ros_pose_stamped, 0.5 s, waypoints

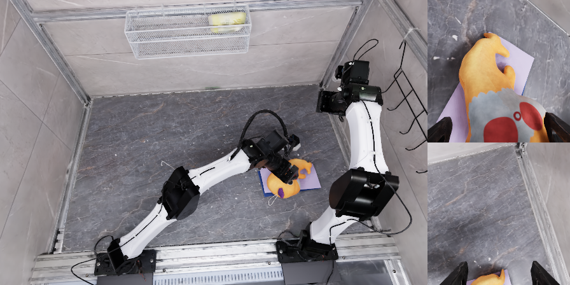R 418 -413 263, 54 -13 -83, -24 -97 0, 62. L 271 -275 92, 3 -65 -76, -82 -45 35, 89. Camera -116 1 958, 51 -2 -86, -6 -100 -2
right_pose: {position: {x: 0.4179, y: -0.4133, z: 0.2626}, orientation: {x: 0.950, y: -0.115, z: 0.288, w: 0.035}}
right_gripper: {position: 0.0618}
left_pose: {position: {x: 0.2715, y: -0.2747, z: 0.0917}, orientation: {x: 0.833, y: -0.429, z: 0.175, w: 0.302}}
left_gripper: {position: 0.0889}

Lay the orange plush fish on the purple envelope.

right_pose: {position: {x: 0.4179, y: -0.4133, z: 0.2628}, orientation: {x: 0.950, y: -0.115, z: 0.289, w: 0.036}}
right_gripper: {position: 0.0623}
left_pose: {position: {x: 0.2491, y: -0.1789, z: 0.1768}, orientation: {x: 0.826, y: -0.433, z: 0.185, w: 0.311}}
left_gripper: {position: 0.0900}
